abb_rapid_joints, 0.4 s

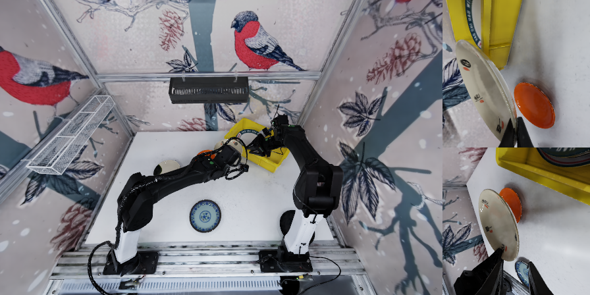R joints -1 111 97 -56 -43 28, 434 -196 197, 26 69 -68, -23 -63 -74, 31. L joints -51 120 99 -29 -28 62, 399 -74 153, 72 -14 -68, -66 17 -73, 4. Camera -52 -56 795, 64 0 -77, -1 -100 -1
T_ROB_R: MoveAbsJ [-0.9,110.7,97.1,-56.0,-42.8,28.0], vmax, fine, tool0;
T_ROB_R: g_MoveTo 30.6;
T_ROB_L: MoveAbsJ [-51.2,120.1,98.9,-28.9,-27.6,62.4], vmax, fine, tool0;
T_ROB_L: g_MoveTo 4.4;

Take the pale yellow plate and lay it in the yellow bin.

T_ROB_R: MoveAbsJ [-0.9,110.7,97.1,-56.1,-42.8,28.0], vmax, fine, tool0;
T_ROB_R: g_MoveTo 30.7;
T_ROB_L: MoveAbsJ [-51.1,120.0,98.6,-28.8,-27.8,62.3], vmax, fine, tool0;
T_ROB_L: g_MoveTo 0.0;
